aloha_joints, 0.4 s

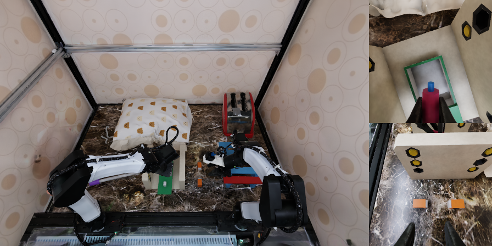R joints 1 75 43 -55 -45 -86, 198 -182 114, 2 71 -70, 100 -3 -1, 40. L joints -56 96 59 -35 -14 -34, 228 35 70, 37 -12 -92, -34 -94 -2, 19. Camera -151 -56 866, 64 -1 -76, -1 -100 0
[-0.982, 1.669, 1.024, -0.613, -0.245, -0.595, 0.20, 0.023, 1.310, 0.753, -0.968, -0.781, -1.497, 0.42]

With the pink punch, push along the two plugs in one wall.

[-0.952, 1.575, 0.954, -0.547, -0.082, -0.195, 0.07, 0.023, 1.310, 0.753, -0.968, -0.781, -1.497, 0.42]
